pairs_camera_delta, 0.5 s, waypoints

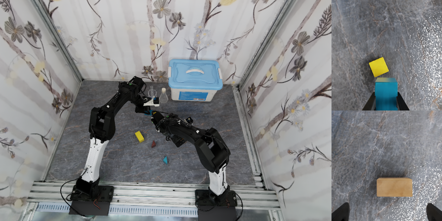R 76 135 985, 38 24 90, 53 74 -42, 94. L -105 6 1072, 46 53 71, -6 82 -57, 24. Camera 974, 2 -54 -84

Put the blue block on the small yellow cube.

R: position x=+6 y=+5 z=-4 rotation rx=-1.7 ry=+1.6 rz=-1.8 | L: position x=-4 y=-9 z=-1 rotation rx=+1.3 ry=+0.2 rz=-1.2 grip=-11
